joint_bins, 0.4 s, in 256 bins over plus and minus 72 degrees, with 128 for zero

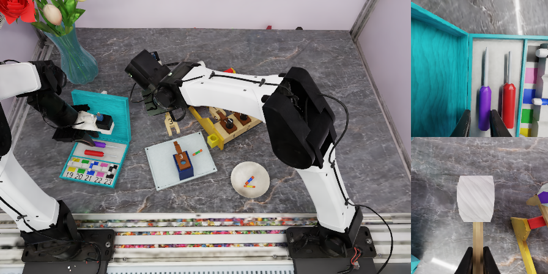R joints 54 126 102 -35 19 29, 363 104 92, 54 19 -82, 33 -94 0, 10. L joints 10 101 60 -55 18 111, 276 300 35, -5 -33 -94, -98 17 -1, 21. Camera -120 2 709, 51 -2 -86, -1 -100 1

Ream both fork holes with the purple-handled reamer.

128 128 128 128 128 128 0 128 129 128 128 128 128 56
